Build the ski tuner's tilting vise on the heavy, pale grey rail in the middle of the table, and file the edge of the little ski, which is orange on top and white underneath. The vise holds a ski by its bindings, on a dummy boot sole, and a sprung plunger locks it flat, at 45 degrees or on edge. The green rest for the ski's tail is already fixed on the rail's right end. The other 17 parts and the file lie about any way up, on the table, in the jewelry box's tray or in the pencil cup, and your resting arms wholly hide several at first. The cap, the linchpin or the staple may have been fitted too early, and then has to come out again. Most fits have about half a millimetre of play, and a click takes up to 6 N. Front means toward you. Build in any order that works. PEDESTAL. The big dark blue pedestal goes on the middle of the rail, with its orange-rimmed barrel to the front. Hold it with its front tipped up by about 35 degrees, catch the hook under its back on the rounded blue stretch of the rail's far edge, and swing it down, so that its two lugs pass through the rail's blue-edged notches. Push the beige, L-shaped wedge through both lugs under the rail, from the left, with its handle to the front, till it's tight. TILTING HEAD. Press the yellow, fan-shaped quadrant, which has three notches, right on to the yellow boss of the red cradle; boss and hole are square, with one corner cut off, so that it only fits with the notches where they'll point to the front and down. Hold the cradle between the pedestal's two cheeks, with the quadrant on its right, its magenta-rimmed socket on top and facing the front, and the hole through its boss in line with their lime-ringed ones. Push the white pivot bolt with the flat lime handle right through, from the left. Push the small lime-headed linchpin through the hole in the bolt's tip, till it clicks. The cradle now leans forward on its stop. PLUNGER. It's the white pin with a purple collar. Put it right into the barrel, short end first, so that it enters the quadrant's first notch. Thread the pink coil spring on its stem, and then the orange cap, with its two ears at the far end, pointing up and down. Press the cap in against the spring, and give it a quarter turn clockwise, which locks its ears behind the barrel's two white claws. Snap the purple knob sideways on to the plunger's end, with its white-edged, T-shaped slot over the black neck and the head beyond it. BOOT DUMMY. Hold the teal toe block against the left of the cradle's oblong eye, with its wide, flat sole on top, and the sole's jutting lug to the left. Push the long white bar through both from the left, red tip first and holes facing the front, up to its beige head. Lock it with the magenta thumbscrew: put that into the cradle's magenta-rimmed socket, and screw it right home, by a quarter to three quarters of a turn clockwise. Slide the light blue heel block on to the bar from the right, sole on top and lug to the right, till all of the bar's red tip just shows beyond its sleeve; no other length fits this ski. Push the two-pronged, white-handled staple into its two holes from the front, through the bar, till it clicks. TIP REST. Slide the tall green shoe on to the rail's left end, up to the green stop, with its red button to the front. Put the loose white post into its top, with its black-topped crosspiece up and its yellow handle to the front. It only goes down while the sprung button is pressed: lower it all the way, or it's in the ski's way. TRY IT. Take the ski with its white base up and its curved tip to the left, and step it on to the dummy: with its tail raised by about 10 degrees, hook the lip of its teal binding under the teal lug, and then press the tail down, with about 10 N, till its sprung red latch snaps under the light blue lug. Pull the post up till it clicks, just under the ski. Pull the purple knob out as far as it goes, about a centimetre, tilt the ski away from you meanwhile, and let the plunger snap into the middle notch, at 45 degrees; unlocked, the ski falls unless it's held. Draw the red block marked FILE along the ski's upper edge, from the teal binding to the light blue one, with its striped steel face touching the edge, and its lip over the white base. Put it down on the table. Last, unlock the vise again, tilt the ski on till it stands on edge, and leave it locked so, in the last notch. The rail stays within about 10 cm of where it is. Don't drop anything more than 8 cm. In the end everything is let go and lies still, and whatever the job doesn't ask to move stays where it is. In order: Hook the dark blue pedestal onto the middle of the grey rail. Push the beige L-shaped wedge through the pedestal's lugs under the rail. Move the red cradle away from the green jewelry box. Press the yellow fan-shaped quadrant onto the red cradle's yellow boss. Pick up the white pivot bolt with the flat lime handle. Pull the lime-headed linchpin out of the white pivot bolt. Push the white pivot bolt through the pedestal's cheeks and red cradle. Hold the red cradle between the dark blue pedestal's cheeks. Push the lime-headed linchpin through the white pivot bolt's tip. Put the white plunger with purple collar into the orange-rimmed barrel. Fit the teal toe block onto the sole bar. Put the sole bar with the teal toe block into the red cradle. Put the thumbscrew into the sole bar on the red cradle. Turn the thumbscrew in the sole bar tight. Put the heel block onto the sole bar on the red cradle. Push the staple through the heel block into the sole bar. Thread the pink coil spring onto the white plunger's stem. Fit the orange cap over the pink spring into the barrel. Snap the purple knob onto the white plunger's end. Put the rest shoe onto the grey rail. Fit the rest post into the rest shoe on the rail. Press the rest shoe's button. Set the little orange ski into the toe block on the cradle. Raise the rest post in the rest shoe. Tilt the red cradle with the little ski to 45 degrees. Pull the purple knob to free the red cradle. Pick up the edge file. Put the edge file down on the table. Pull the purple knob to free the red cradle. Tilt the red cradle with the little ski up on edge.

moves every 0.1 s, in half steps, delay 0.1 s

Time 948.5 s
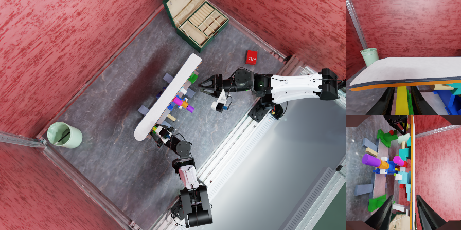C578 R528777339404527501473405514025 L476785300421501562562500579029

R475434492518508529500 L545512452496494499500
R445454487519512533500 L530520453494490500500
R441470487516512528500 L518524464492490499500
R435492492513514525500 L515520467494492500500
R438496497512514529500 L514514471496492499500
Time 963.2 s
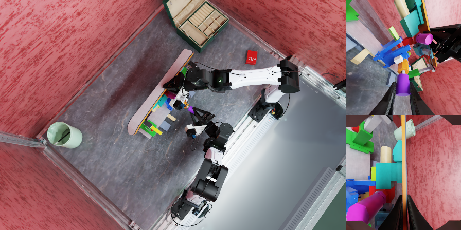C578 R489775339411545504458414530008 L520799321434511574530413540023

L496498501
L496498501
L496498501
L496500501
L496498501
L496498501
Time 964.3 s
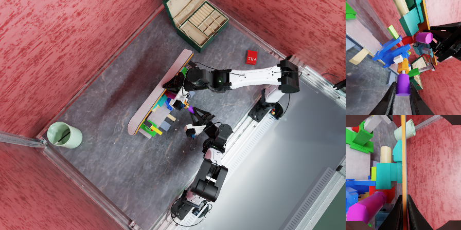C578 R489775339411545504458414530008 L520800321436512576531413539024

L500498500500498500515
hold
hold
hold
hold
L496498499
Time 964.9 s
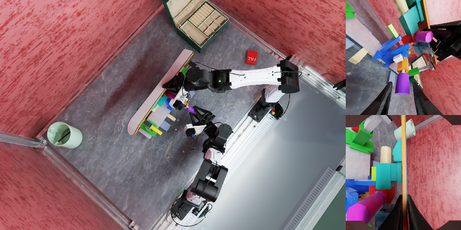C578 R489775339411545504458414530008 L520800321436512576531414540039

L496496499
L498496499
hold
hold
hold
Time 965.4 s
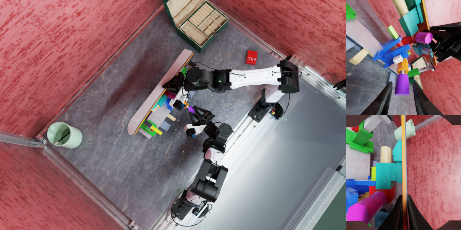C578 R489775339411545504458414530008 L520799321435512575531413540039

hold
R492500504494500492493
R487502508488500484493
R481502513484498478493
R482504515482498477493
R489502509487498483493
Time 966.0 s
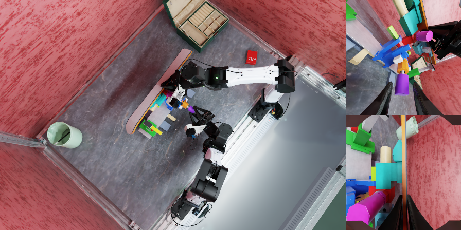C578 R486776341416554501450421536008 L520799321435512575531413540039

R492502506488498486493
R492502506489498488493
R491502508490498486493
R491504508490498486493
R491502508489498488493
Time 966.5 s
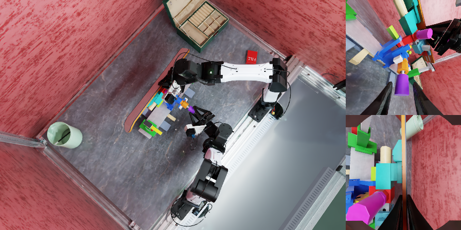C578 R484776343421562497443429542008 L520799321435512575531413540039

R491504508489498488493
R494502506491498489493
R494502504492498491493
R497500501496498494493
hold
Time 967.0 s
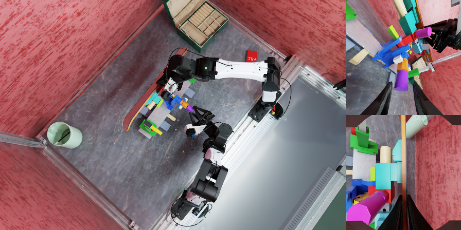C578 R482777344426567494439436546008 L520799321435512575531413540039

hold
hold
hold
hold
hold
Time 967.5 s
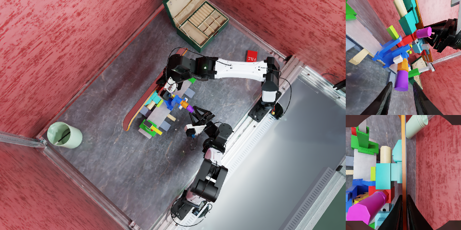C578 R482777344426567494438436546008 L520799321435512575531413540039

hold
hold
R499500497502498501520
R497502495502500501520
R497500495502500501516
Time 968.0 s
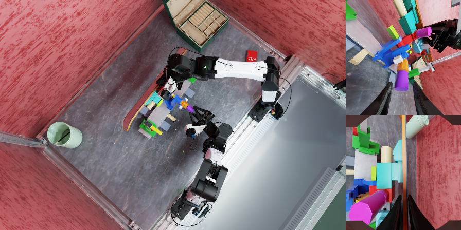C578 R483778344427568493437438546026 L520799321435512575531413540039

R493496496
R493496496
R493496496
R491494495
R492496498
R492496499
R494496500
R492496499
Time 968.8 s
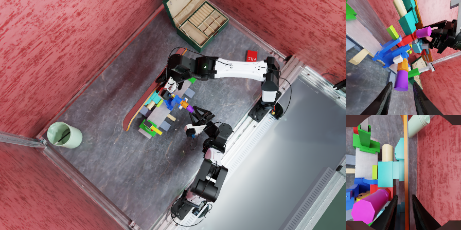C578 R483778345427568494437437546027 L520799321435512575531413540039

R494496498
R494498498
R497498497
hold
hold
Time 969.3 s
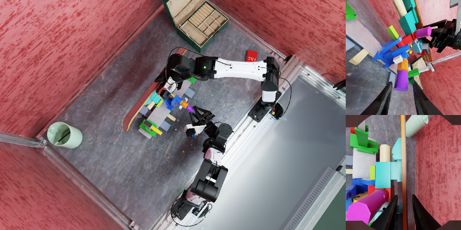C578 R482777345426567495438436546027 L520799321435512575531413540039

hold
R525482502500502500500 L514494477497502501500
R548464509498504499500 L525486454495504503500
R549464510 L524486451495502503500
R574460511494516500500 L501482439486500512500
R591464512489524501500 L480486431476500522500
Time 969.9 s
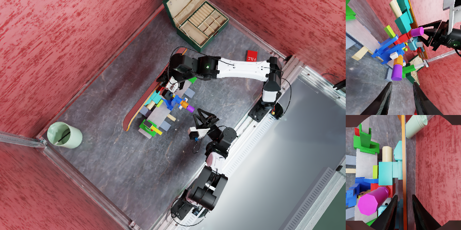C578 R486773344425566495440436547027 L525794316439512578532413538039

R589478516490528499500 L474490431474500523500
R587482522487534500500 L473484441467504531500
R586490528485538500500 L474488452460506540500
R595504533482544498500 L474492458452510545500
R598502536481550500500 L479494466449512549500
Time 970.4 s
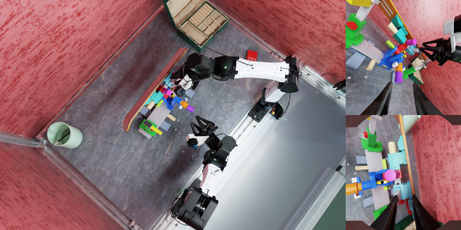C578 R502771346426567503449440562027 L520786305439513578544424547039

R572498532485540501500 L488506477456510538500
R572498536484542503500 L490506484456512538500
R578506538483546501500 L492500487455514540500
R595518543481552500500 L491484489455516542500
R601514545480556502500 L492472491457518543500
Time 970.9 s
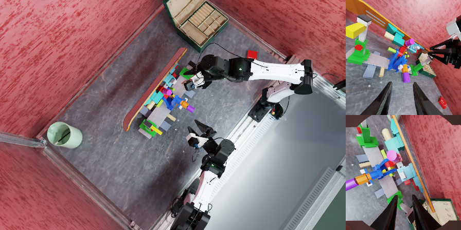C578 R515772351427567515468447578027 L518784301442518579562448558039

R600514547479558501500 L496474494454518544500
R600520547479558500500 L496480494452518545500
R598526547477558499500 L495482496451520547500
R601532545478558497500 L495482496453520548500
R601532545478558497500 L495480496454522546500
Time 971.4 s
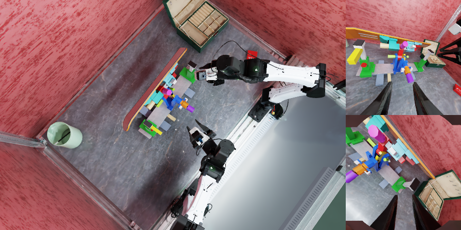C578 R531774357433568530496457590027 L517777301445523580578479559039

R601532545478558497500 L497478497456522547500
R601536545478558497500 L496476499456522545500
R602540543478558497500 L498476499456522545500
R600542541478558497500 L498476499456524545500
R598542540480556498500 L498478499458524545500
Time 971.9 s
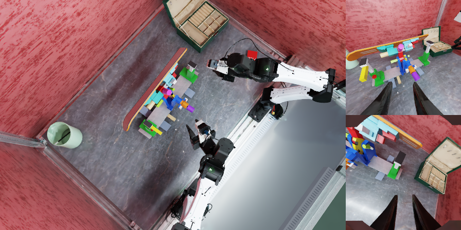C578 R547778365444572541528470591027 L517771301449529581586513549039

R597542540480556498500 L498478499459524543500
R597542540480556496500 L500478500459526543500
R593544536478556495500 L501476503459526541500
R594546535478554495500 L501478503461526544500
R593548532478554497500 L503482505461528544500
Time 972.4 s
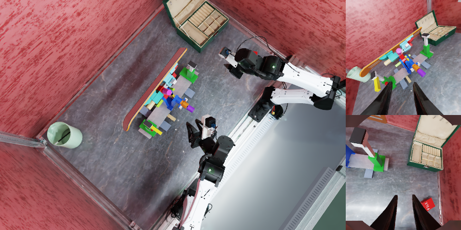C578 R562783373459577549558481579027 L517765301453535581585543531039

R591548529478552497500 L502484507459528543500
R586548526477550499500 L504484508459528543500
R583550523477548499500 L504482508459528541500
R579552521475548500500 L506486508461530542500
R576550518475546500500 L504488508461530542500
